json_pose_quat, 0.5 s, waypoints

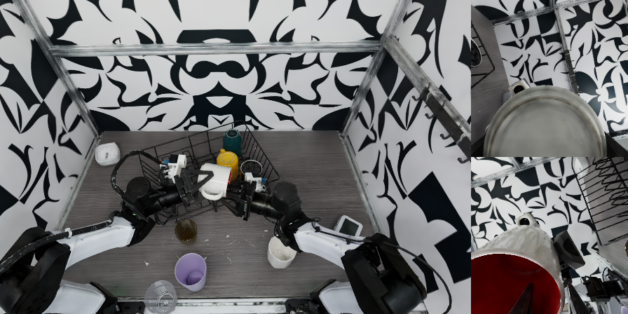R 268 -25 243, 33 95 -1, -23 7 -97, 37. L 292 9 270, 36 -93 8, -24 -1 97, 86. Camera -121 -56 889, 63 -1 -78, -1 -100 0
{"right": {"position": [0.268, -0.025, 0.243], "rotation": [0.704, -0.680, 0.202, -0.031], "gripper": 0.037}, "left": {"position": [0.292, 0.009, 0.270], "rotation": [0.702, 0.676, 0.049, 0.218], "gripper": 0.086}}

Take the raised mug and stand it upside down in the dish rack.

{"right": {"position": [0.270, -0.036, 0.230], "rotation": [0.690, -0.688, 0.222, -0.025], "gripper": 0.038}, "left": {"position": [0.287, 0.008, 0.273], "rotation": [0.707, 0.672, 0.037, 0.215], "gripper": 0.046}}
